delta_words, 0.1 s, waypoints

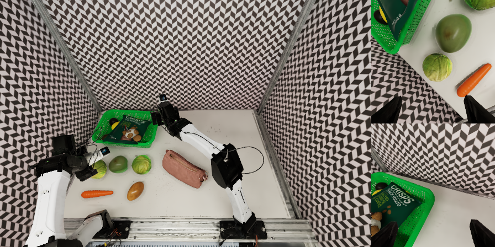R -130 648 613, -35 44 83, 93 6 36, 92. L -440 683 339, -15 88 46, 49 47 -73, 83. Camera 890, -1 77 64, 100 1 0

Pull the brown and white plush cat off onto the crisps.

done
